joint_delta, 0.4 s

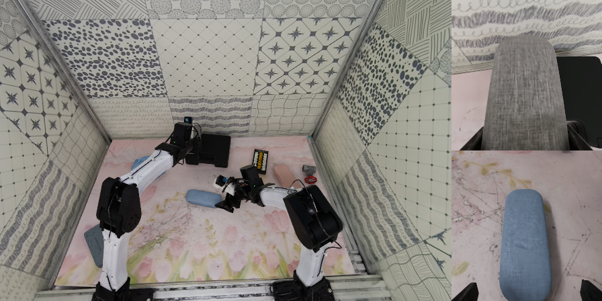R joints 24 107 55 4 -39 -36, 351 -35 67, 21 78 -59, 96 -26 -1, 87. L joints -25 125 107 -19 -12 -8, 577 87 170, 78 -14 -61, -17 -99 1, 62. Camera -79 -31 898, 63 -3 -77, -4 -100 1

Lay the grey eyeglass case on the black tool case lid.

R501503510501492502499 L487658714418454461459
